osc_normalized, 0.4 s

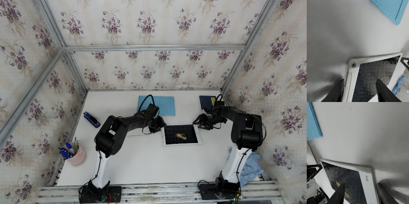R 389 -267 27, 18 61 -78, -19 -75 -63, 48. L 375 -32 27, 19 -60 -78, 23 -75 63, 46. Camera -129 56 882, 65 -3 -76, -3 -100 2

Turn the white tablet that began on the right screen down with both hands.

[-0.017, 0.012, 0.114, 0.001, 0.002, 0.006, -0.06, -0.019, 0.023, 0.062, 0.022, 0.009, 0.003, -0.02]
